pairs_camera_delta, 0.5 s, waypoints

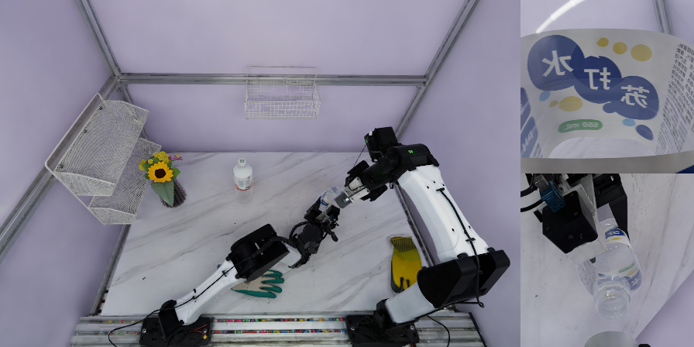R 282 46 766, -18 33 93, -59 -79 17, 29. L 249 109 934, 44 -76 47, 87 50 -1, 53. Camera 882, 1 -64 -77

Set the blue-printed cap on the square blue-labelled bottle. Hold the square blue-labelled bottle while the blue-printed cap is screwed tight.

R: position x=-3 y=+6 z=+31 rotation rx=-0.1 ry=+0.1 rz=+0.1 grip=-29 | L: grip=-40
